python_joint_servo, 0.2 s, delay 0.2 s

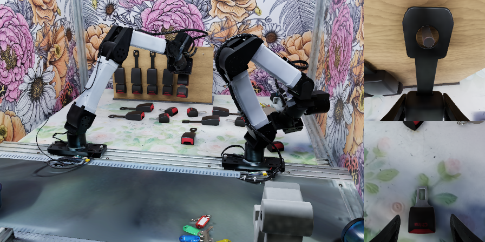R joints -65 63 29 -56 -38 -91, 147 -387 68, 56 26 -79, 42 -91 0, 67. L joints -35 127 108 -21 -26 -21, 531 12 173, 82 -5 -57, -6 -100 0, 47. Camera -1079 -254 595, 91 16 -38, 17 -99 0
right.servo_j([-1.139, 1.096, 0.513, -0.973, -0.666, -1.591])
right.gripper.move(0.067)
left.servo_j([-0.617, 2.216, 1.886, -0.370, -0.452, -0.362])
left.gripper.move(0.047)

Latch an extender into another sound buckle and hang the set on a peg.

right.gripper.move(0.068)
left.servo_j([-0.604, 2.263, 1.601, 0.363, -0.514, -0.152])
left.gripper.move(0.002)
